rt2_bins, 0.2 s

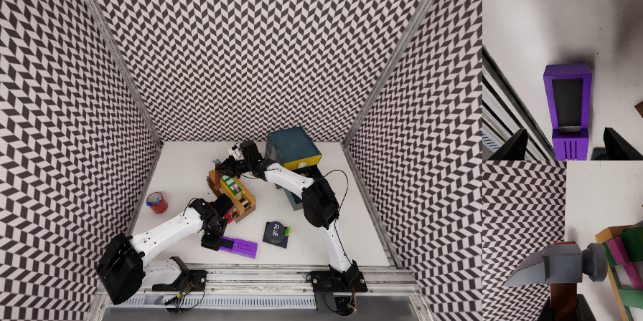R 409 170 179, 11 91 -40, 3 -40 -91, 18. L 137 159 85, -4 -11 -99, 96 -27 -1, 67. Camera -112 61 901, 62 1 -78, 1 -100 -1

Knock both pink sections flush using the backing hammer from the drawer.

0 127 128 121 132 131 133 245 128 128 128 128 128 128 72
